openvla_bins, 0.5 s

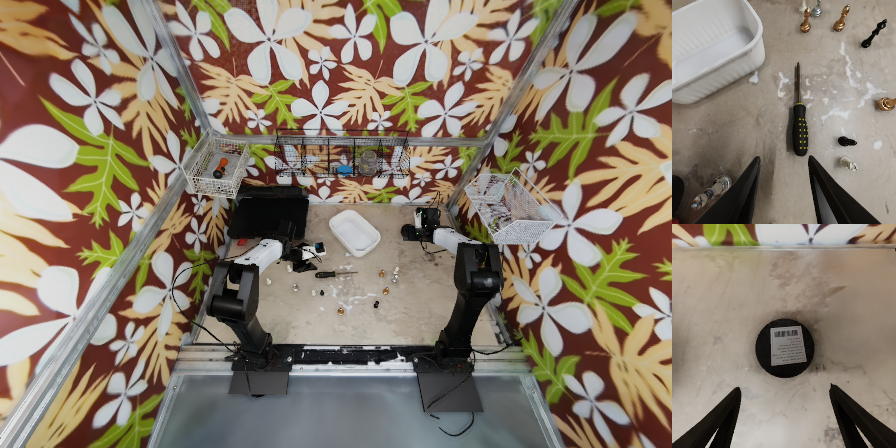R 365 48 1037, 0 6 100, 100 2 0, 91. L -90 158 906, 61 39 69, 12 82 -57, 51. Camera 895, 1 -63 -78

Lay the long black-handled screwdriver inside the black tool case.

129 128 128 128 128 128 254 128 128 128 128 128 128 138
